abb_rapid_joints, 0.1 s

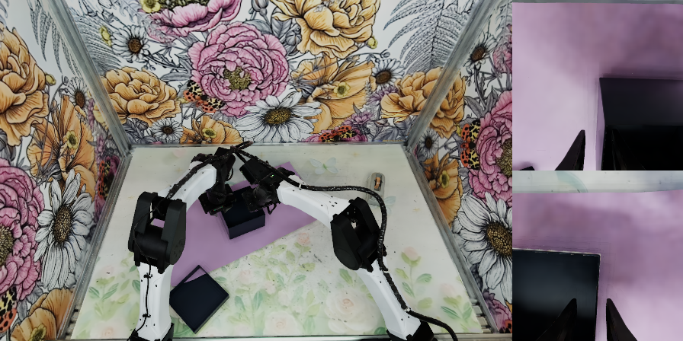R joints 41 139 119 -46 4 14, 440 60 51, 37 22 -90, 43 -90 -4, 27. L joints -18 122 98 -63 -1 -44, 401 175 58, 6 0 -100, 44 -90 2, 27. Camera -125 61 894, 64 -1 -77, -1 -100 0
T_ROB_R: MoveAbsJ [41.0,139.0,119.3,-45.7,3.9,14.3], vmax, fine, tool0;
T_ROB_R: g_MoveTo 27.0;
T_ROB_L: MoveAbsJ [-18.0,121.6,97.5,-63.0,-0.7,-44.0], vmax, fine, tool0;
T_ROB_L: g_MoveTo 27.5;

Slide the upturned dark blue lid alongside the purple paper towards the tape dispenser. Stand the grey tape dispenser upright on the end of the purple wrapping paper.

T_ROB_R: MoveAbsJ [40.8,135.4,121.1,-51.2,4.0,13.6], vmax, fine, tool0;
T_ROB_R: g_MoveTo 27.7;
T_ROB_L: MoveAbsJ [-18.6,118.2,102.6,-71.0,-0.8,-44.2], vmax, fine, tool0;
T_ROB_L: g_MoveTo 27.8;
